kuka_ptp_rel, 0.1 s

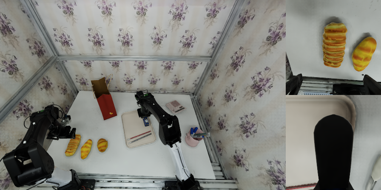R joints 27 137 126 -75 4 13, 430 -85 76, 12 -1 -99, 26 -97 5, 24. L joints 24 88 72 -75 0 22, 233 407 129, -2 0 -100, 4 -100 0, 94. Camera -87 -67 873, 68 0 -73, 1 -100 1

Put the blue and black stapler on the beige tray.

R: PTP_REL {A1 -0.03, A2 -0.19, A3 -0.69, A4 0.77, A5 -0.09, A6 0.04}
R: GRIP(13.3)
L: GRIP(95.0)
